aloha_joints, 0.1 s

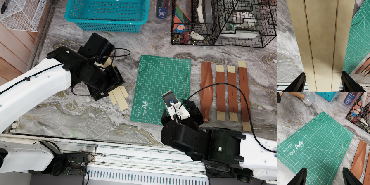R joints 74 63 30 -22 44 24, 178 -96 123, 77 21 -60, 44 -86 26, 60. L joints -32 87 62 -50 10 -61, 250 111 111, 11 -28 -95, 44 -85 30, 63. Camera -1 -3 721, 36 4 -93, 2 -100 -4
[-0.559, 1.516, 1.078, -0.873, 0.178, -1.059, 0.72, 1.297, 1.095, 0.525, -0.376, 0.766, 0.426, 0.70]

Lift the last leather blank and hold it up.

[-0.616, 1.549, 1.122, -0.826, 0.159, -1.148, 0.26, 1.489, 1.347, 0.648, -0.128, 0.976, 0.393, 0.70]
